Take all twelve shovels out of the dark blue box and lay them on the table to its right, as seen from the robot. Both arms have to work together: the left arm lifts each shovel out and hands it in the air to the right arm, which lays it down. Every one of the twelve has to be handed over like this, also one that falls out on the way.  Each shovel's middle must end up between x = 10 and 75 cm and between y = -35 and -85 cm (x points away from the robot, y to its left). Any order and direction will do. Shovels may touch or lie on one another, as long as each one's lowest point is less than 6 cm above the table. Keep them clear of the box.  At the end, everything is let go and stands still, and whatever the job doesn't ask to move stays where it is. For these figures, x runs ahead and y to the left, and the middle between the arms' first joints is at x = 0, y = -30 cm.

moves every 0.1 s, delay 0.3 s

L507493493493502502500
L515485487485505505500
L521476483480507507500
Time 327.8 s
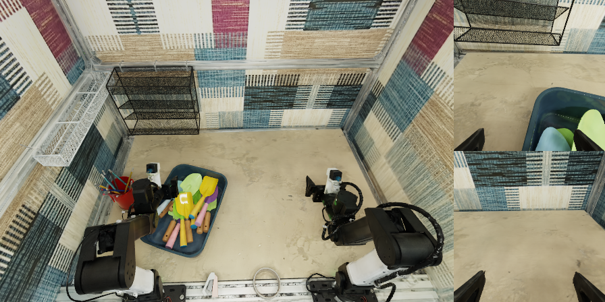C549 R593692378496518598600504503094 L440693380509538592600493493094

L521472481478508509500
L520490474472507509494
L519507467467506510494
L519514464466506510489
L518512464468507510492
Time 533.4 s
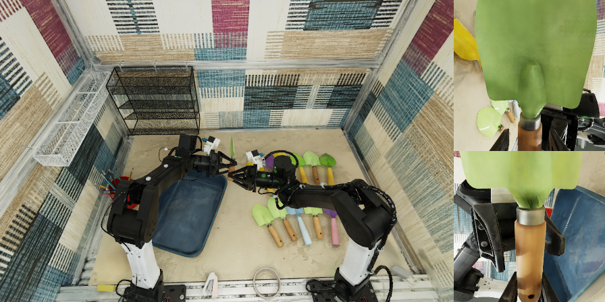C549 R503674367402509517510599510022 L509672377596527507527405487042

R515500496500500498490 L487495498
R530500493500500496490 L474491496
R529500492500501496490 L475492496
R536495490501501494490 L470489492
R537495485501501491490 L470486485
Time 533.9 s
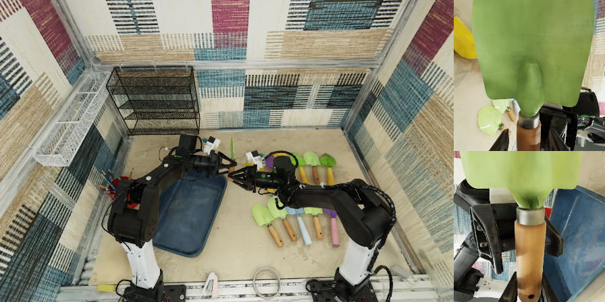C549 R504675366402510517511599508022 L508672377596527505527405487043

R535498483500500490490 L472484483
R538504481499500486490 L468480480
R540511480497500483490 L467479475503501499500
R539516478495500482490 L469480474502502499500
R542518475494500481490 L479483478
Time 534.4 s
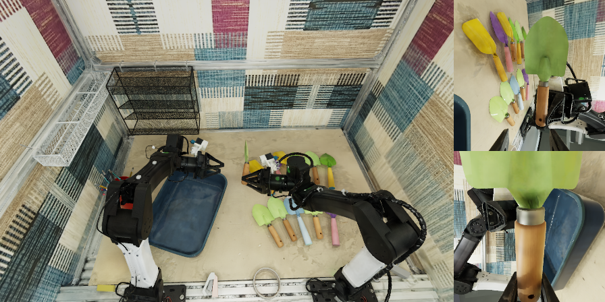C549 R517675364404520521521598505022 L496673376596528506528405490043

R543520474494501480490 L491486483502502498500
R541518477494501481490 L498490486
R543515477495502481490 L500491489
R544514477495501480490 L500491491
R541509479496501481490 L500491491
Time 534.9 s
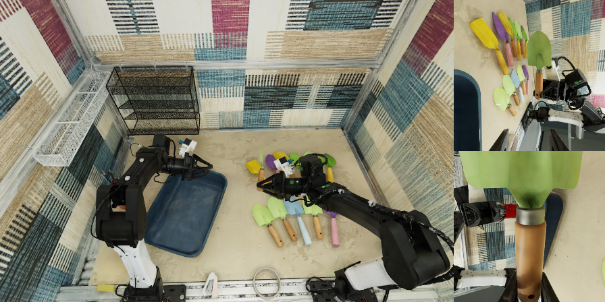C549 R531679358411540523541591499022 L487669371596527506528405488043

R541507478497501481490 L500493492
R542508476497501481490 L499497495
R541508477496501482490 L499500498
R542508477496501481490 L499502500
R543508477495501481490 L499503500
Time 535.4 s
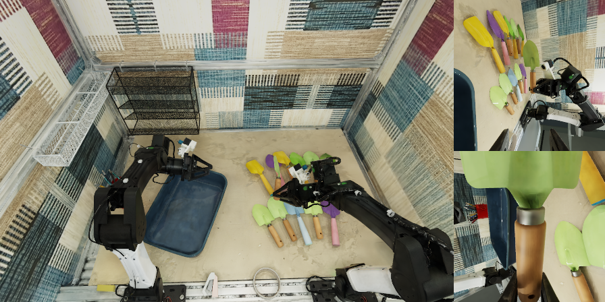C549 R546685352424561523561579491022 L487666369596526506526405486043

R540506477496501482490 L499502501
R542506476496501482490 L499502501
R543506476495501481490
R541505477495501482490
R541506476495501482490
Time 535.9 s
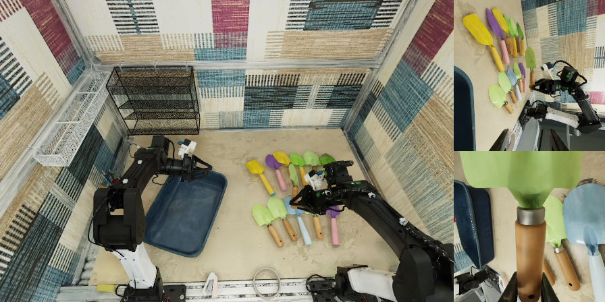C549 R562690346441578522577562484022 L487667369597526505526404487043

R542506475495501481490
R540505476495502482490
R541507474494502482490
R543509472493502481490
R541510472493502482490
